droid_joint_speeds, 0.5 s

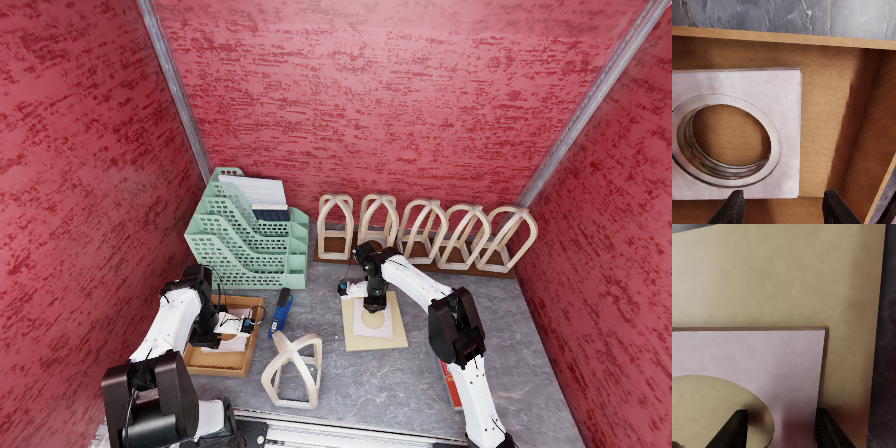R joints 33 135 113 -68 -1 -57, 383 -53 24, 0 0 -100, 100 1 0, 39. L joints 21 79 55 -65 0 106, 206 383 84, 0 0 -100, -100 -9 0, 45. Camera -78 53 872, 69 4 -72, 9 -100 3

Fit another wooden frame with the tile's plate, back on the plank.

[-0.09, -0.09, 0.27, -0.10, -0.24, 0.21, 0.56, 0.00, 0.00, 0.00, 0.00, 0.01, 0.00, 0.48]
